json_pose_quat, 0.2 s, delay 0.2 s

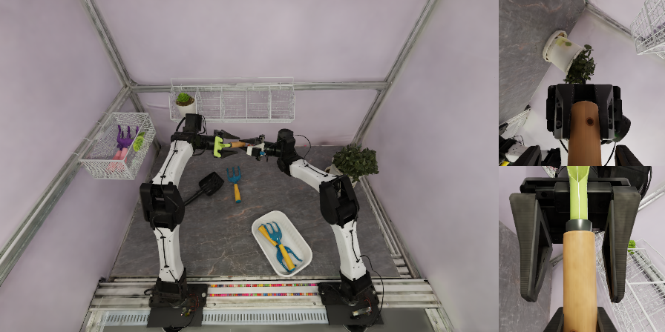R 503 76 270, 21 98 4, 54 -15 83, 23. L 486 103 281, 18 -93 -31, 55 -17 82, 57. Camera -112 50 868, 64 0 -77, -1 -100 0
{"right": {"position": [0.503, 0.076, 0.270], "rotation": [0.135, -0.271, -0.637, -0.709], "gripper": 0.023}, "left": {"position": [0.486, 0.103, 0.281], "rotation": [0.579, 0.757, 0.285, -0.097], "gripper": 0.057}}

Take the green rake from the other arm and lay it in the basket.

{"right": {"position": [0.504, 0.075, 0.271], "rotation": [0.133, -0.274, -0.636, -0.709], "gripper": 0.000}, "left": {"position": [0.485, 0.104, 0.286], "rotation": [0.580, 0.758, 0.284, -0.088], "gripper": 0.058}}
